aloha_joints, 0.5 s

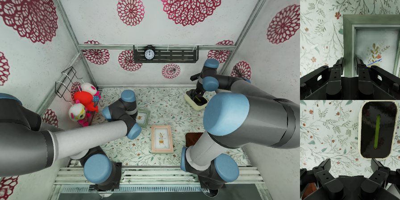R joints -195 -89 115 -116 -90 -43, 475 -296 180, 0 0 -100, 46 -89 0, 85. L joints -226 -102 142 -130 -90 -125, 313 171 94, 0 0 -100, 98 -20 0, 24. Camera -129 59 876, 64 -1 -77, -1 -100 0
[-3.951, -1.779, 2.475, -2.263, -1.570, -2.173, 0.28, -3.405, -1.556, 2.014, -2.023, -1.573, -0.747, 1.00]

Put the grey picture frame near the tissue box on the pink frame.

[-4.165, -1.770, 2.468, -2.267, -1.570, -1.779, 0.00, -3.405, -1.556, 2.014, -2.023, -1.573, -0.747, 1.00]
